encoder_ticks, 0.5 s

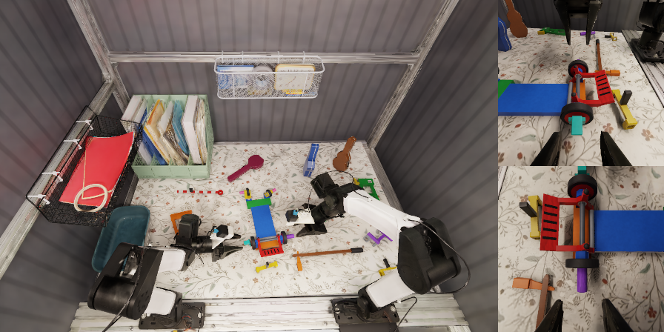R joints 20 91 59 -50 -33 -75, 242 -115 96, -9 55 -83, 99 15 0, 35. L joints -13 83 13 29 63 39, 204 100 80, 14 -95 -27, -99 -14 -1, 35. Camera -107 67 894, 63 -1 -78, -2 -100 0
2277,3079,2724,1476,1675,1198,35,1904,2989,2200,2377,2769,2489,35

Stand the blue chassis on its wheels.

2277,3079,2727,1472,1675,1197,35,1922,2955,2217,2308,2777,2509,35
